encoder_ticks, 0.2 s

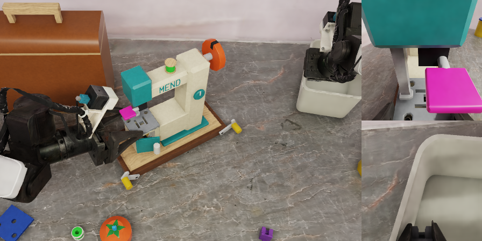R joints -6 126 97 -23 -1 -1, 567 -361 84, 62 -6 -78, -10 -100 0, 21. L joints -17 105 36 53 41 12, 374 74 117, 50 -84 -21, -86 -51 0, 57. Camera -29 0 681, 59 -4 -81, -2 -100 4
1980,3482,3154,1788,2041,2040,21,1857,3239,2458,2649,2516,2181,57

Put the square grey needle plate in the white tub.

1972,3506,3180,1765,2049,2050,10,1857,3239,2458,2649,2516,2181,48
